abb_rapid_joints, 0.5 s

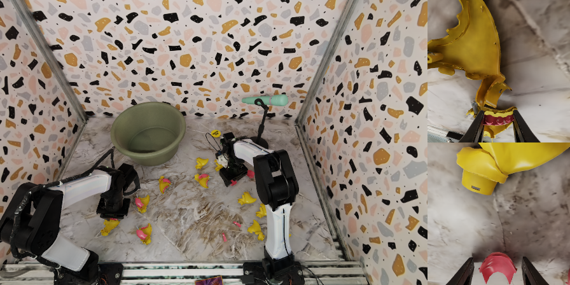R joints 18 118 83 -56 0 -14, 352 -189 17, -2 0 -100, 54 -84 -1, 53. L joints -19 90 47 -60 -10 -22, 186 271 25, -14 23 -96, 2 -97 -23, 31. Camera -161 -72 876, 65 -4 -76, -2 -100 3
T_ROB_R: MoveAbsJ [18.4,117.9,82.5,-56.2,-0.3,-14.3], vmax, fine, tool0;
T_ROB_R: g_MoveTo 53.4;
T_ROB_L: MoveAbsJ [-18.5,89.6,47.4,-60.3,-10.1,-22.3], vmax, fine, tool0;
T_ROB_L: g_MoveTo 30.9;

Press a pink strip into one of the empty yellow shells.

T_ROB_R: g_MoveTo 54.2;
T_ROB_L: MoveAbsJ [-17.4,91.7,46.0,-58.0,-10.1,-21.6], vmax, fine, tool0;
T_ROB_L: g_MoveTo 0.0;
